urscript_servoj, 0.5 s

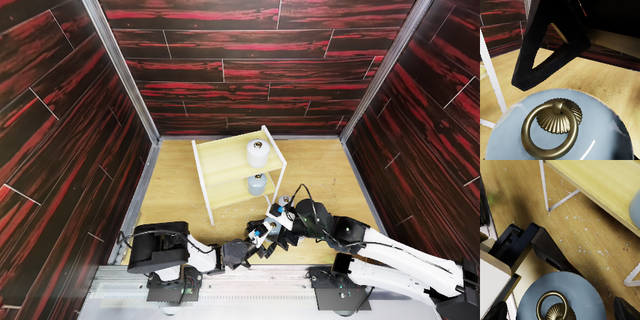R joints 57 49 40 -32 -6 -6, 136 -56 191, 31 69 -66, 91 -41 0, 86. L joints -82 91 18 67 -27 -2, 134 -55 147, 58 -80 -12, -81 -59 -1, 75. Camera -114 59 876, 62 0 -78, 0 -100 0
servoj([1.0032, 0.8569, 0.7052, -0.5532, -0.0977, -0.1104]) # right
rq_move(3) # right
servoj([-1.4235, 1.5823, 0.3109, 1.1641, -0.4739, -0.0292]) # left
rq_move(34) # left

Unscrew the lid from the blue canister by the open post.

servoj([1.0036, 0.8553, 0.7028, -0.5506, -0.0927, -0.1086]) # right
rq_move(85) # right
servoj([-1.4233, 1.5823, 0.3110, 1.1631, -0.4721, -0.0293]) # left
rq_move(85) # left
